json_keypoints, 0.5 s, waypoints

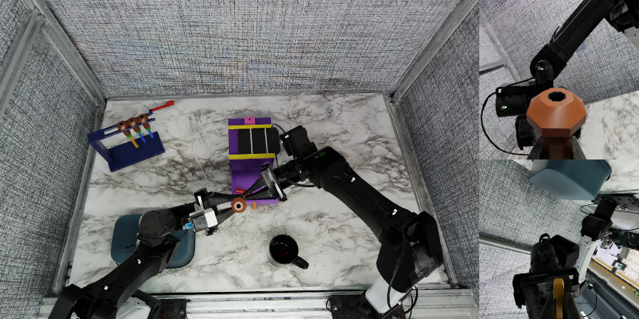R 271 27 215, -35 89 -29, -80 -44 -40, 7. L 233 49 279, 18 -96 21, -85 -26 -45, 20. Camera 32 49 914, 44 -1 -90, -2 -100 0
{"right": {"points": [312.9, -79.7, 249.5, 282.0, 33.3, 220.4, 260.5, 21.5, 209.7]}, "left": {"points": [211.2, 164.0, 254.0, 216.3, 43.5, 270.1, 250.3, 53.9, 288.0]}}

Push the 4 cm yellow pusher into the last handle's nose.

{"right": {"points": [312.2, -80.4, 256.4, 281.6, 31.5, 224.0, 265.4, 22.9, 215.9]}, "left": {"points": [211.2, 164.1, 254.5, 224.7, 46.1, 274.6, 241.8, 51.3, 283.5]}}
